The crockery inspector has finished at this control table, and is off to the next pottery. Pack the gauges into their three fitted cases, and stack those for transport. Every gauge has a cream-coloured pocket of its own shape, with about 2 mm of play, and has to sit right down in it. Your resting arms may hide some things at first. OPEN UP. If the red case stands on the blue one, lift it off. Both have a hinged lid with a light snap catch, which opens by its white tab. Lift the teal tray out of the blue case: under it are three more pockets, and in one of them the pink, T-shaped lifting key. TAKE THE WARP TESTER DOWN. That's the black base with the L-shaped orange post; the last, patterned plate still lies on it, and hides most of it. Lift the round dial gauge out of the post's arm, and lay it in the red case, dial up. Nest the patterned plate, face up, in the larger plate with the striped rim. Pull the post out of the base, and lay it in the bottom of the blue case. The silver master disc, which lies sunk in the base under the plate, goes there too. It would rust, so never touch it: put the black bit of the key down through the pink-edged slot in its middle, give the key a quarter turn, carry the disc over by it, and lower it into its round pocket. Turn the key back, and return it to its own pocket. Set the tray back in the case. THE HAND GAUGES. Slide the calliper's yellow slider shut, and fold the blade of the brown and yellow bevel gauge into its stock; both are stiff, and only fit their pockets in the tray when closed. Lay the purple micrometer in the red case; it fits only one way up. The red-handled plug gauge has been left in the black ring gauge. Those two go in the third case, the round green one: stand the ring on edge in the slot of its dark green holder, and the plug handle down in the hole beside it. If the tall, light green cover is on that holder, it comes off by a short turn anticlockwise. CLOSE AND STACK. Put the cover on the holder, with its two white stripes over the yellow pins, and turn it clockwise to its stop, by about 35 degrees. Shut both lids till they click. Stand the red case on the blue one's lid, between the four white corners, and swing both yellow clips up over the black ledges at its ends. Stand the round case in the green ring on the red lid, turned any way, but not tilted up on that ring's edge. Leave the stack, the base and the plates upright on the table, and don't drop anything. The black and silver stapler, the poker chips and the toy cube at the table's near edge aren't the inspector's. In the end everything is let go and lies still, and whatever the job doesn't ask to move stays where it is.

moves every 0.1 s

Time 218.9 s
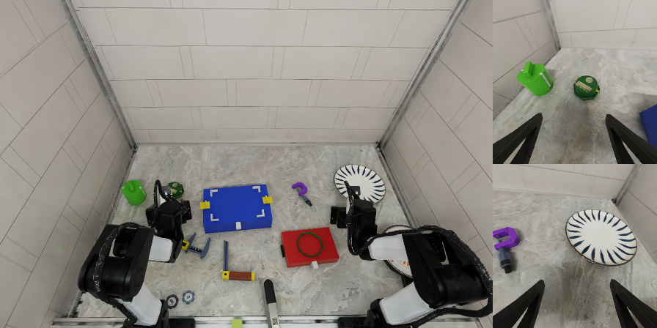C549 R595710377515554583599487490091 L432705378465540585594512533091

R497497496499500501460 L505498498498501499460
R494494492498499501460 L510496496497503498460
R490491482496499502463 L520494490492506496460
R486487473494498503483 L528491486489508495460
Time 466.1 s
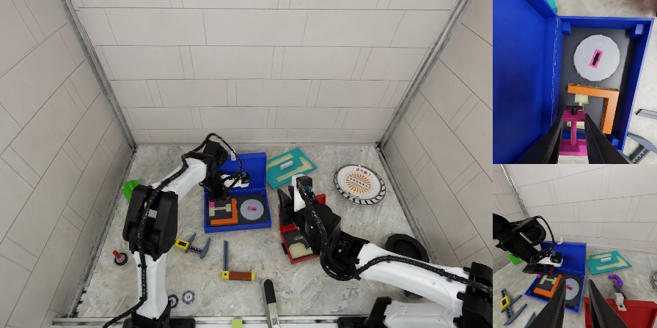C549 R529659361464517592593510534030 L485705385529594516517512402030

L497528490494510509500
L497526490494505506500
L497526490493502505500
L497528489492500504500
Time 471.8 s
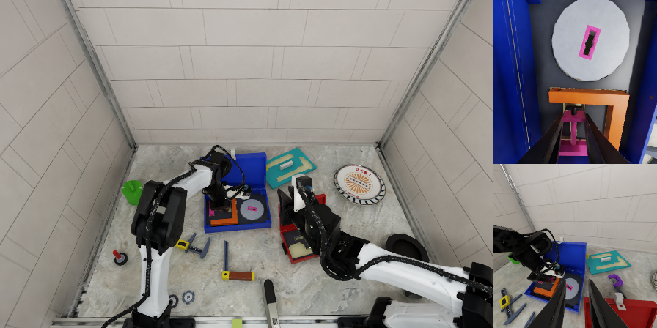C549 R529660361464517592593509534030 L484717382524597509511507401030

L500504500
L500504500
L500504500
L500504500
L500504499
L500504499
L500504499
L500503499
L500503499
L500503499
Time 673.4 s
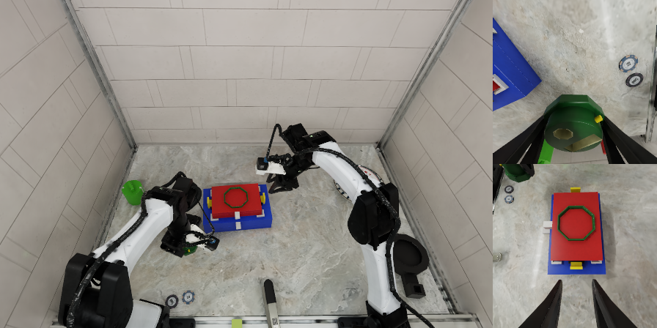C549 R522686381442581494491501600041 L457699336501600502462503407072

L515534490502512500500
L516536495503513500500
L514532497503511500500
L512531498502510500500
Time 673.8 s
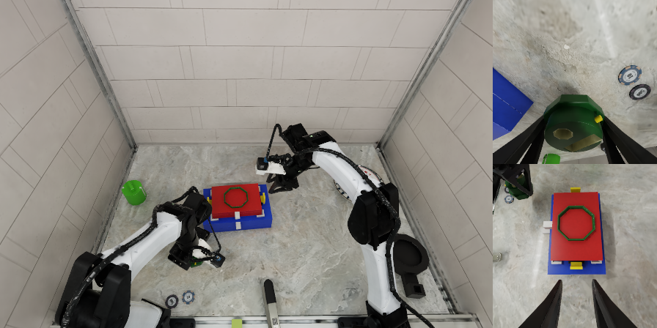C549 R522686381442581494491501600041 L462708332502600503452503412072

L509529501502509500500
L508530500501509501500
L504528496498507502500
L500524494497505503500
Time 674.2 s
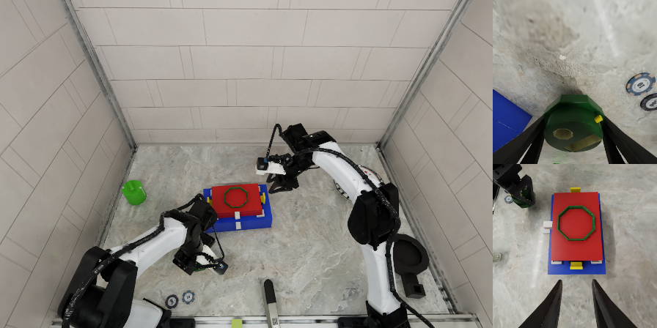C549 R522686381442581494491501600041 L464715331502600504446504416072

L498518495497503502500
L497516496497502502500
L497517497497502502500
L497519496497502502500
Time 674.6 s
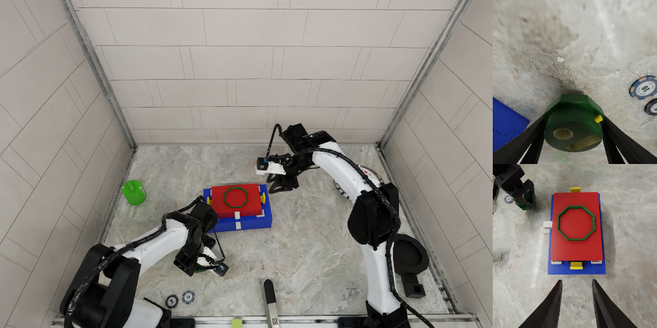C549 R522686381442581494491501600041 L464717331502600504446505416072

L496520495497502502500
L496519495497502503500
L496518494496502503500
L496516495496502503500
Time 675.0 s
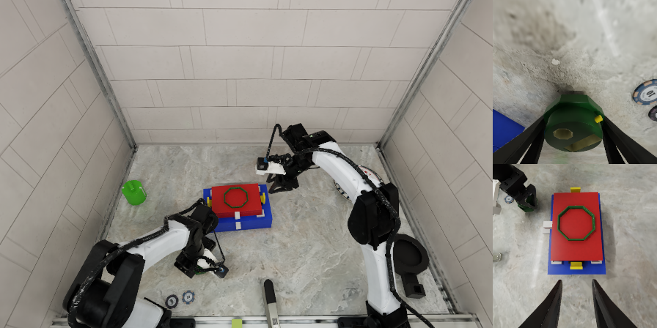C549 R522686381442581494491501600041 L464720330502600503446503416072

L496513495497502502500
L496511496497502502500
L496510495497502502500
L496510495497501502500
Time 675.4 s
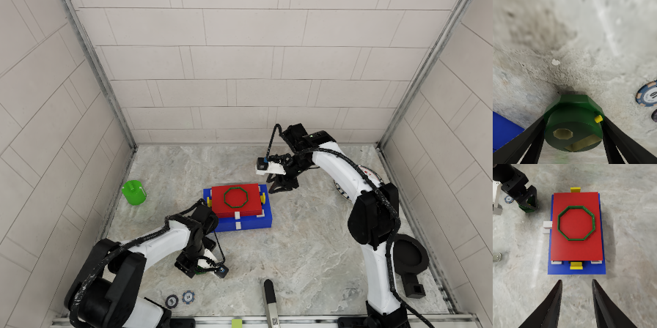C549 R522686381442581494491501600041 L464720330502600503446504416072

L496510495497501502500
L496509495497501502500
L497505497
L498502500
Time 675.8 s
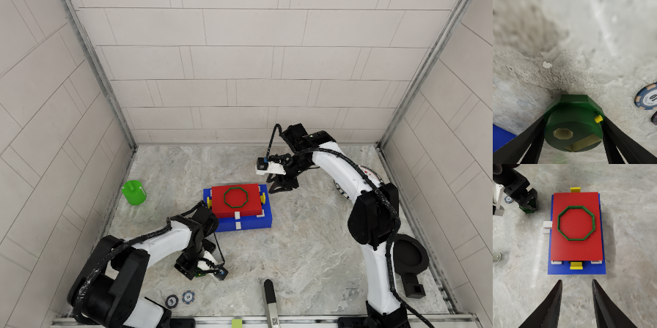C549 R522686381442581494491501600041 L464722329501600501445501417072

L498502500
L498502500
L499502500500500501516
L499502500500500501516
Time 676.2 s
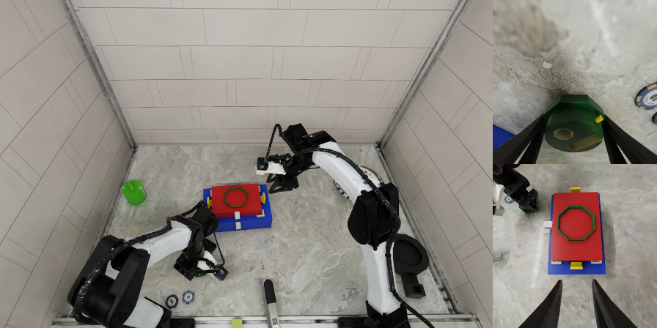C549 R522686381442581494491501600041 L464722329501600501444501417076

L499501500500500501511
L498501499
L498500499
L498501499
L496491495498500502500
L494482491496500502500
L493468489495500503500
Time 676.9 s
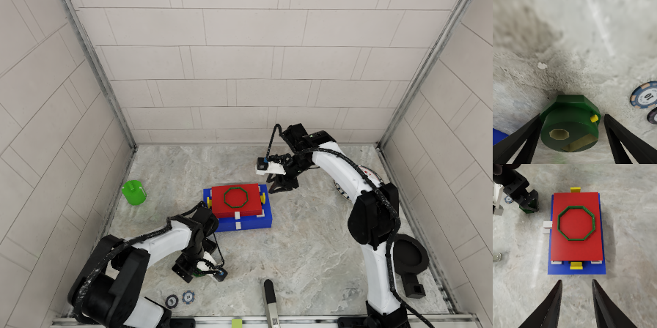C549 R522686381442581494491501600041 L463721328500600498444498417087

L495454492496500502500
L496459499501492503500
L494471502503484505500
L490482500503476507500
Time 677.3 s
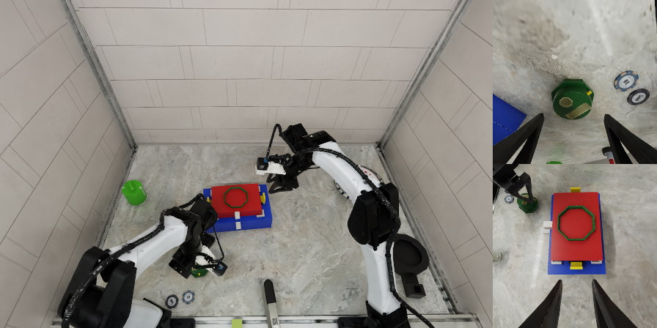C549 R522686381442581494491501600041 L462712328498600499450498414087

L489485503505472508500
L489484506507470507500
L489483507509470507500
L488484507509469507500
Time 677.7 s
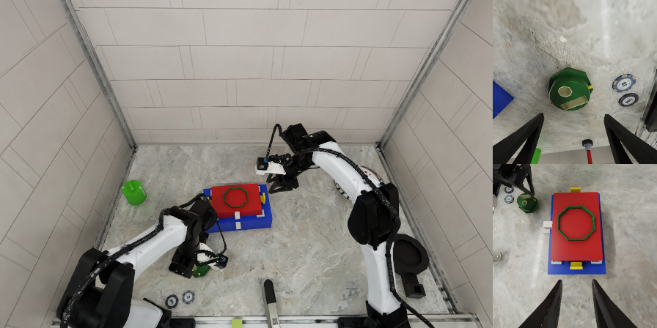C549 R522686381442581494491501600041 L459711328490599501474498404087

L486484507509469507500
L486485507510469507500
L485486507510468507500
L484486506511468508460
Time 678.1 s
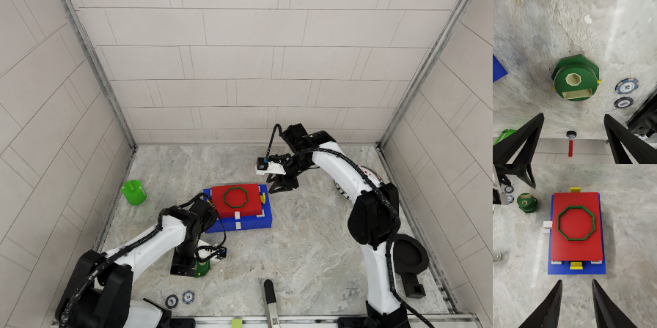C549 R522686381442581494491501600041 L455709329483599503497503400087

L484487506512468508460
L483487507512468507475
L483488506513469507500
L482489506513469507500
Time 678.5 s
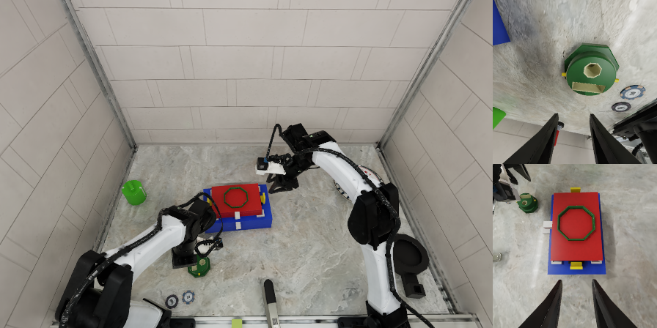C549 R522686381442581494491501600041 L451708330475597505527512404045

L482489505514469508500
L481491504514468508500
L480492503514468508500
L479493502514468508500
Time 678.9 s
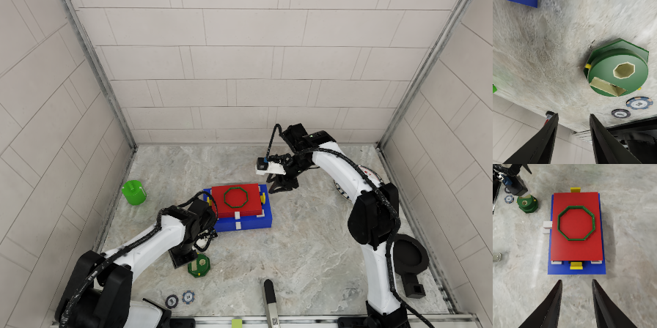C549 R522686381442581494491501600041 L447707331467594508550525417045

L478494501514469508500
L478495500514469508500
L478495500514470509500
L479495501515470509500
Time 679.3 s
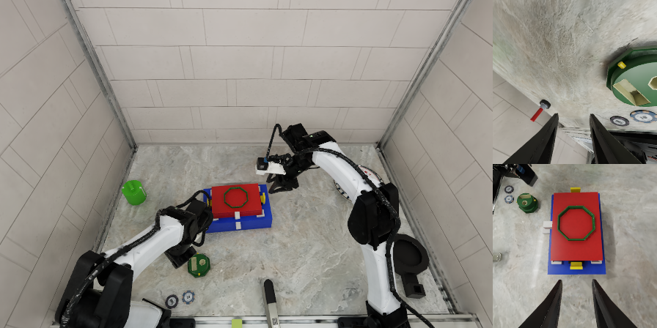C549 R522686381442581494491501600041 L443707331460591509568536437045

L479496501515470509500
L478497501515471509500
L478497501516471509500
L478496502517472509500
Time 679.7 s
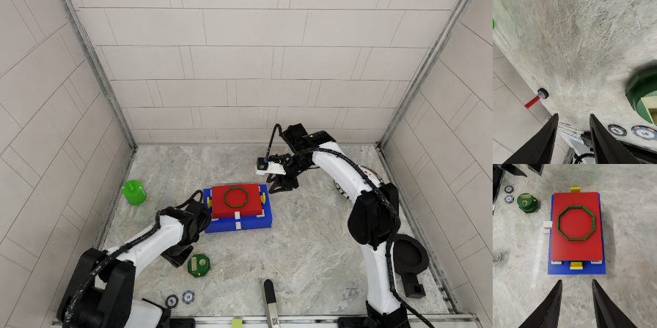C549 R522686381442581494491501600041 L438707331452588508579547460045

L479496503518472510500
L479496503519472510500
L479496503519473510500
L478496503519473510500
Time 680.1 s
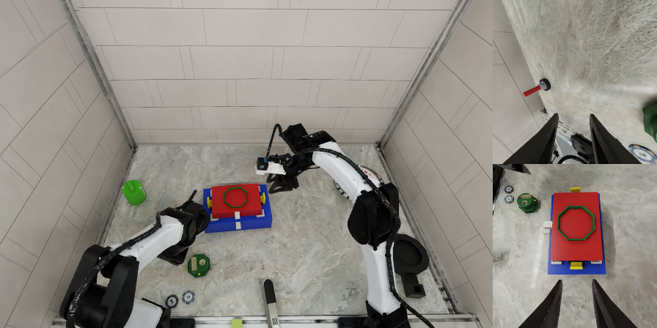C549 R522686381442581494491501600041 L434707331445583507582555487045

L478495503520474510500
L478495503520474510500
L478495503521475511500
L478495503521475511500
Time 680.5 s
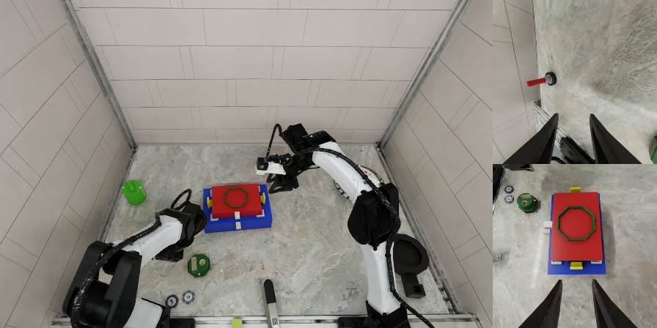C549 R522686381442581494491501600041 L429708331439579507579560515045

L479495503522475511500
L478494503522476511500
L478494503523476511500
L478494503523477512500
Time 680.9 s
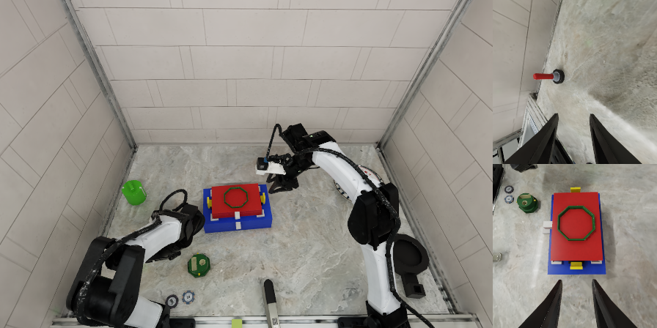C549 R522686381442581494491501600041 L425709332433574505568559542045

L479494503523477512500
L479494503523478512500
L478493503524478512500
L478493502524479513500
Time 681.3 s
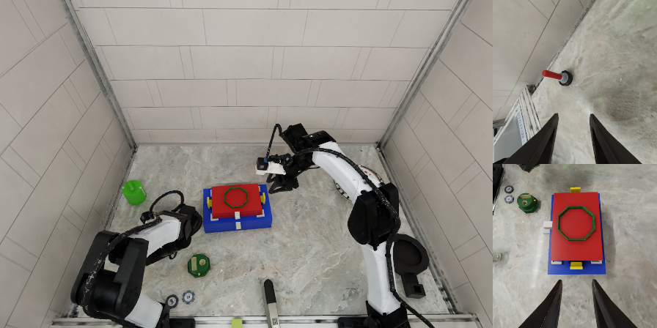C549 R522686381442581494491501600041 L421709332427568504553554566045

L478493502525479513500
L479493502525480513500
L479492502525480513500
L479492503525481514500
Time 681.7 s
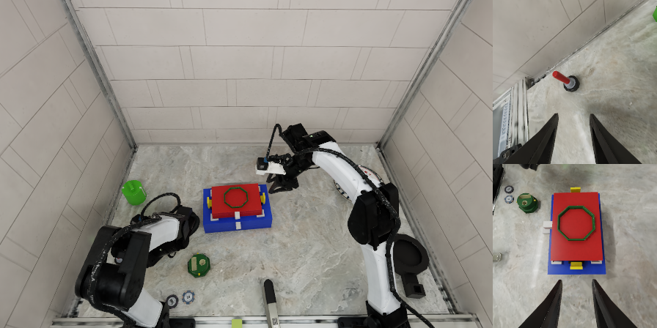C549 R522686381442581494491501600041 L416710333421562502535541584045

L479492503525481514500
L479492502525482514500
L479492502526483514500
L480491502525484514500
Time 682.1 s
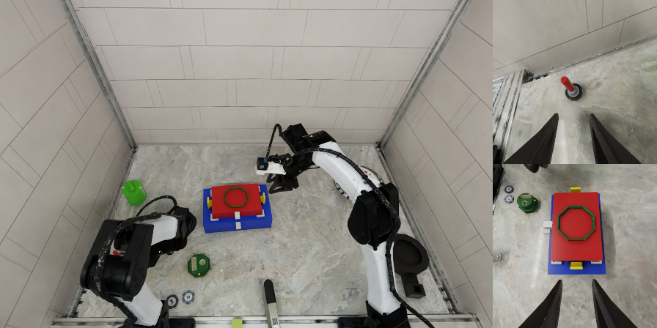C549 R522686381442581494491501600041 L411711333416555500516524596045

L481491502523486514500
L484491502520489513500
L485492500516491512500
L486493498513491511500
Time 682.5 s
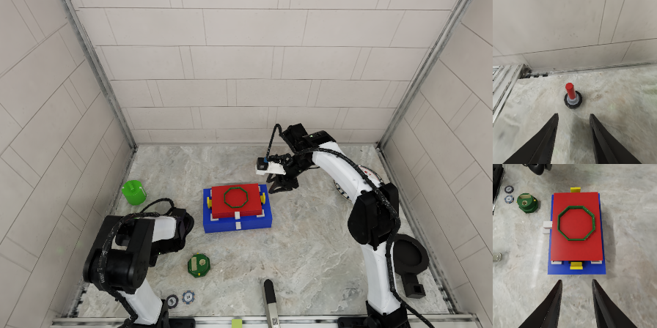C549 R522686381442581494491501600041 L408711334413549499504508600045

L486494497511492510500
L489493497508494509500
L491491498505497507500
L493491499503498507500
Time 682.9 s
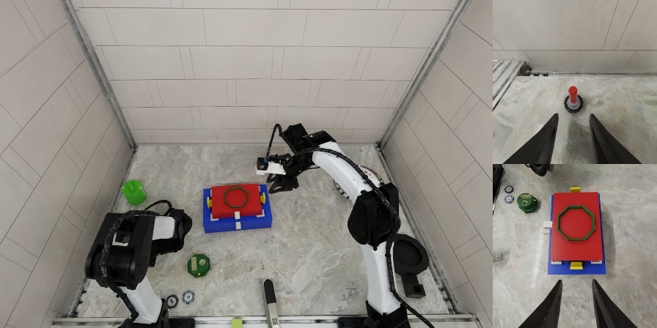C549 R522686381442581494491501600041 L406712333412547498498501600045

L494491499501499506500
L495491499501499506500
L495491499500499506500
L495492498500500505500
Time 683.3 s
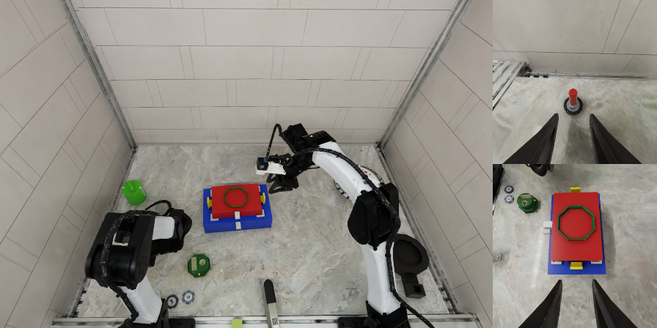C549 R522686381442581494491501600041 L406711333411545498497499600045

L497494498499500504500
L498496499
L499498499
hold
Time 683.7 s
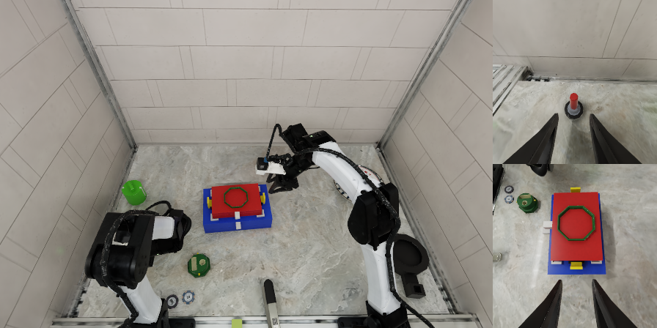C549 R522686381442581494491501600041 L405709333409542498497500600045

hold
hold
L498502503500501499500
L494503506501503499500
L492504506501503499500
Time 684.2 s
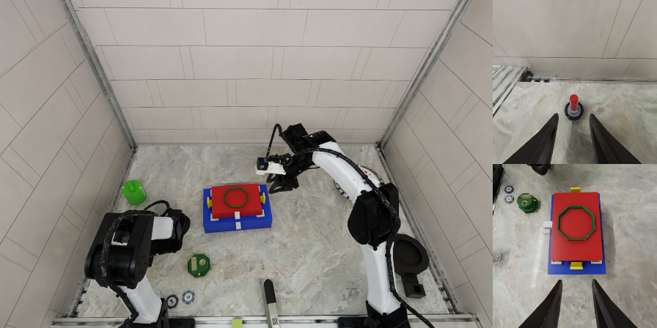C549 R522686381442581494491501600041 L404710333409542497497501600045

L491504506502504500500
L492502508503504500500
L492502508504504500500
L491501509504504500500
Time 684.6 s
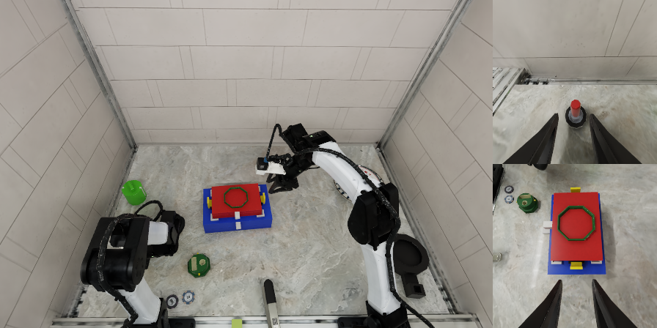C549 R522686381442581494491501600041 L401712332409542498499502600045

L491501509504504500500
L494499510505504500500
L496499508504503500500
L496500506504502500500
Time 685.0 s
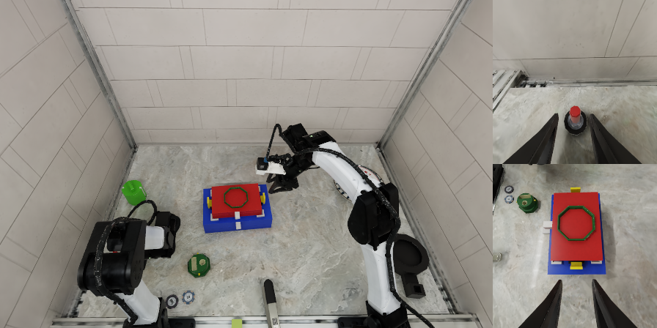C549 R522686381442581494491501600041 L398713332409542500501502600045

L495501502503501500500
L496501502503501500500
L498500504504501500500
L500498507505502499500
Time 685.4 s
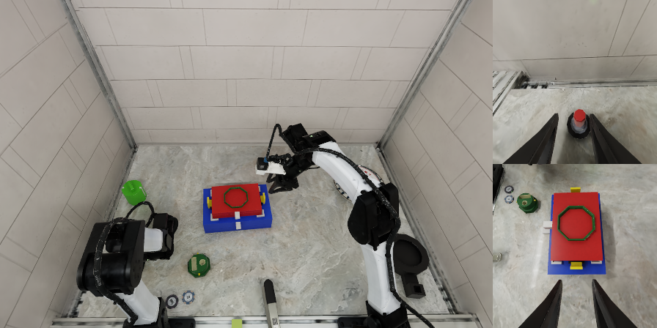C549 R522686381442581494491501600041 L397714331409542499501504600045

L500498506505501499500
L500498505504501499500
L500498506504501499500
L501499505503501499500
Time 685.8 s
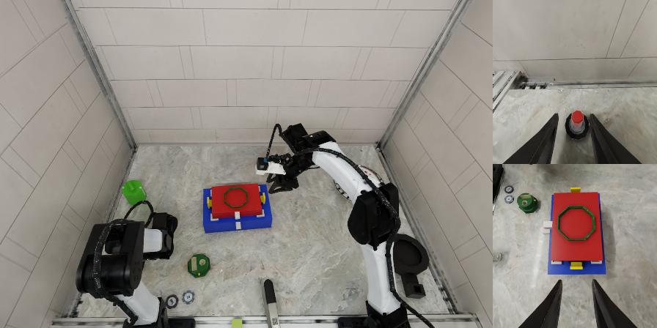C549 R522686381442581494491501600041 L397713332409541501501502600045

L501500503
L501501502
L501502501
L501502501
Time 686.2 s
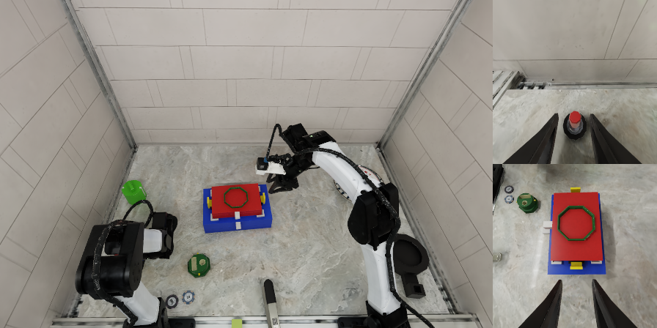C549 R522686381442581494491501600041 L397713332409542501502500600045

hold
hold
hold
hold
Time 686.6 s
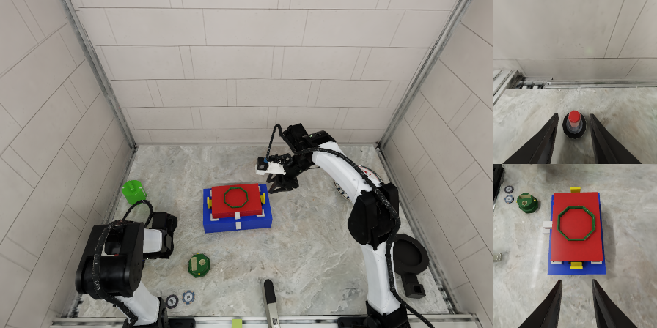C549 R522686381442581494491501600041 L397713333409542502502500600045

hold
R501497500494507501500 L500500500500500500463
R502494499488513502500 L500500500500500500463
R503490500484518504500 L500500500500500500482
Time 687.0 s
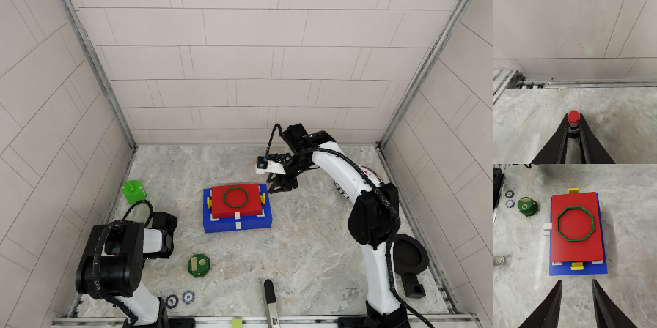C549 R522685381442581494495504600041 L397713333410543502502500600013

R505487501481521505500 L500500499500500501495
R506485502480523505500 L500500499500500500495
R507483503480524505500 L500500500500500500495
R507482503479524505500 L500495497498500500490
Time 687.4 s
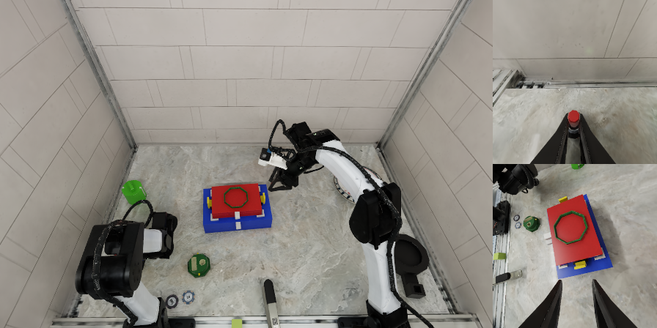C549 R523683381437577492517524596041 L397713333409543502502500600013

R506480503479524506500 L500489495497500500490
R506479503480524506500 L500483496
R507479503480524506500 L500480497
R507478502480524506500 L500479500
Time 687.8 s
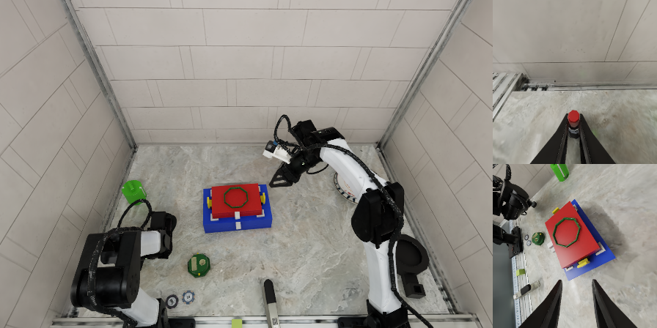C549 R524680382433574492537543583041 L397709331410543501502501600013

R507476502481524506500 L500478502
R507474502483523507500 L509474511506502501490
R507472502484522507500 L518471518514503501490
R505474501489517506500 L519475518515503501490
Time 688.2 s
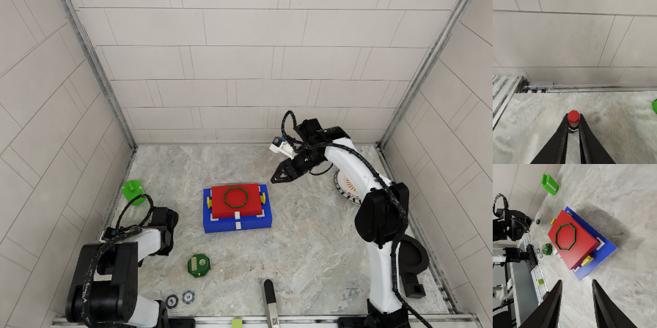C549 R526677383429570493551558563041 L400703334410543506505495600013

R505475502490516506500 L521473521517503501490
R505477501490516505500 L522472522518504501490
R505478502490515505500 L523471523518504502490
R506477503490516505500 L525469525520504502490
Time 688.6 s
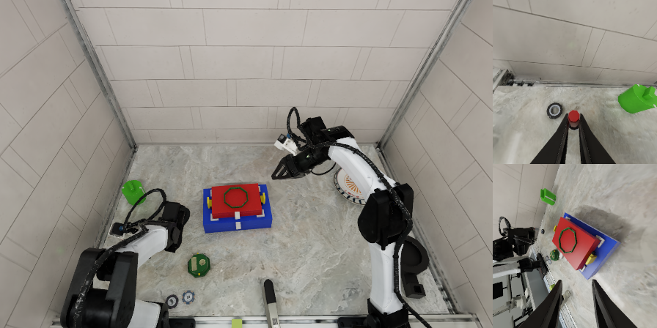C549 R527675384427568495558566547041 L408697340412543519511480597013

R506476503490517506500 L525468525521504501490
R506476502491516506500 L523469523520504501490
R506475502491516506500 L525469524521504501504
R506475504491517506500 L527468526521505500500
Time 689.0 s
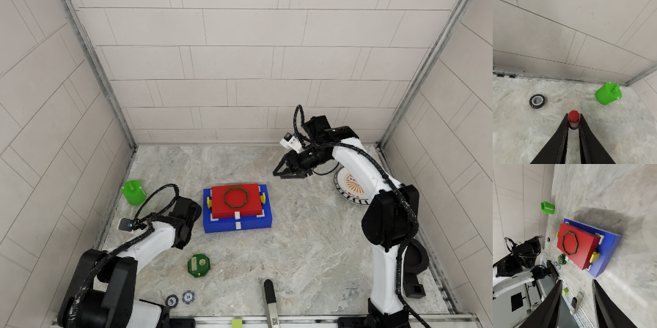C549 R528672384424565499562573528041 L417692347414540532517463591013

R506477503492515505500 L527470526520505500490
R507477503492516505500 L529470526521505499490
R507477504491516505500 L531471527522505498504
R507477503492515505500 L530471527522504498500
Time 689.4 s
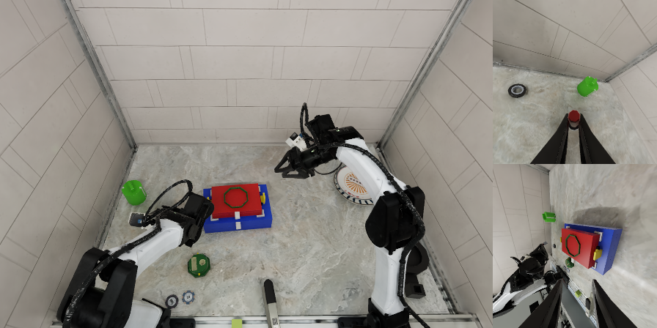C549 R529670385423564502564576512041 L425687353418538543522451584013

R507477504492516505500 L532472528523504497490
R507477503492516505500 L534474529523505496490
R506478503493515505500 L533476527521505496504
R507477504493516505500 L535476528522505494500
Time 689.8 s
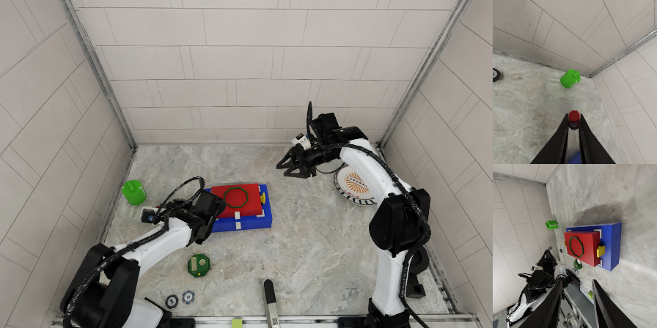C549 R530667385422563506562578491041 L436682361424533557526435571013

R507477504492516505500 L538475529523505493490
R507478504493516504500 L537476527522505493490
R508478504494514504500 L539476527522505492504
R508479502495513503500 L540476527523505490500
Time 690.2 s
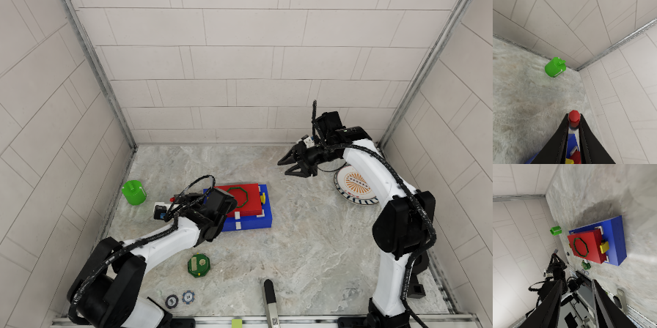C549 R531665386422561509557577473041 L447679367431528567525423558013

R509481503497511503500 L538477525521505491490
R508483502500508502500 L540477524522506490490
R507485503503506501500 L542477524522507489504
R505487503504504501500 L540478522520506489500
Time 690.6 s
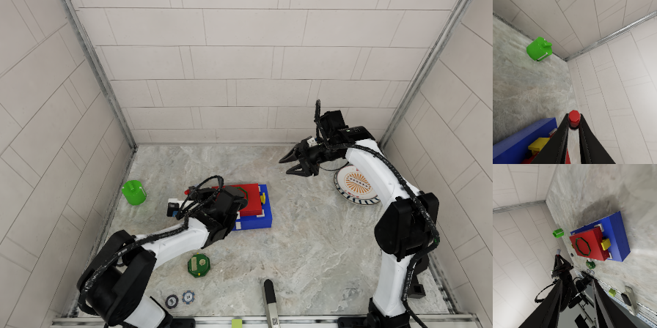C549 R532663386421561511554576465041 L459676373439522576522412543013

R505487503505503500500 L542480521520507488490
R505487503506502500500 L545480521520507487490
R505487503506502500500 L543480520519507487504
R505489503506502500500 L545479520519507485500
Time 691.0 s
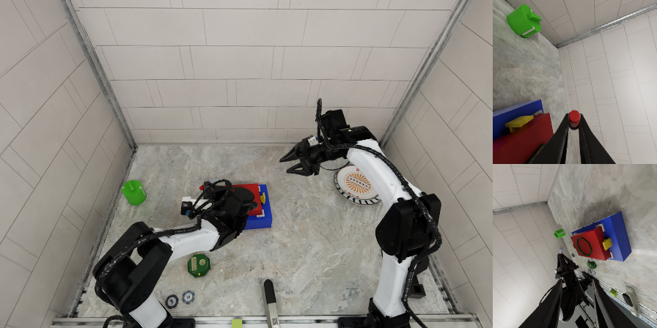C549 R532661386421560513553577466041 L470676378447517583517406530013

R504493503505502500500 L547479519520508484490
R503499503 L545479518519508484490
R501503502 L548481516518510483504
R500504502 L550481516518511482500
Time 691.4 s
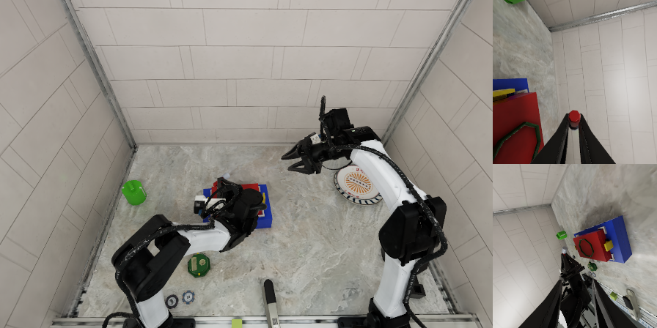C549 R533659386421559516553579468041 L482675381455511589508402516013

R500503501 L549480515518511482490
R500502500 L552482514517512482490
R500502500 L553482512517512481504
R500502500 L551481511516512481500
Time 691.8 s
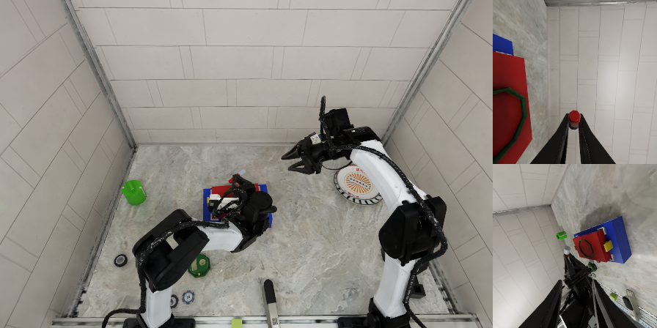C549 R533659386421560516553579468041 L495674384464505593497400505013

L551480508516512481490
L548480506515512481490
L545481505514511482504
L540482504512510483500
